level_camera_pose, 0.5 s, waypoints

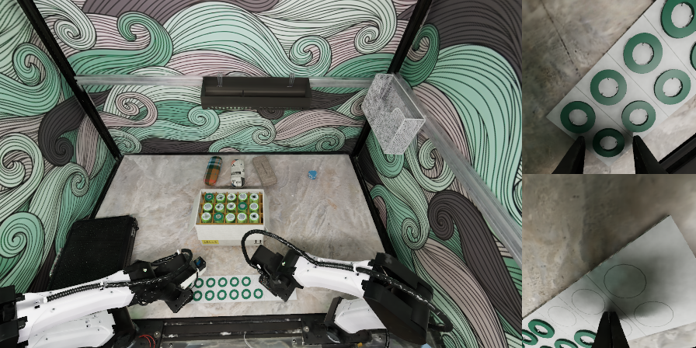R 59 849 242, -13 99 10, 78 16 -60, 0. L -221 842 217, 15 98 15, 74 -1 -67, 40. Camera 865, 2 76 65, 100 -2 0
R515712310487599510578516440000 L445710304515598515574499433040

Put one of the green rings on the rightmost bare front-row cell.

R519715308492600506579510439000 L444713303512599512574500433040
